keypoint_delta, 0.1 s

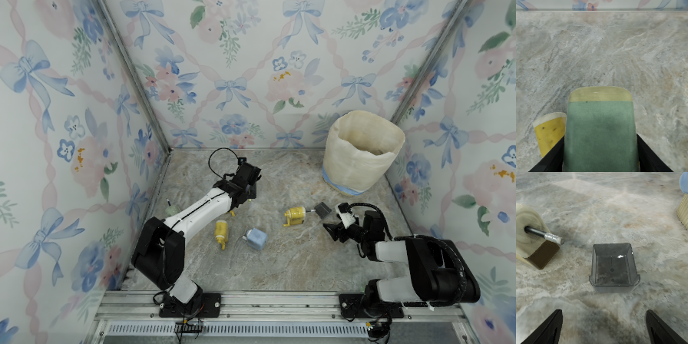R 309 845 422, -49 53 69, 83 3 56, 76. L -59 718 508, 0 74 67, 100 1 0, 54. Camera 882, 0 78 63, 100 0 0

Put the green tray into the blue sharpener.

R459495464487501476481498499 L467491427562495453606498511
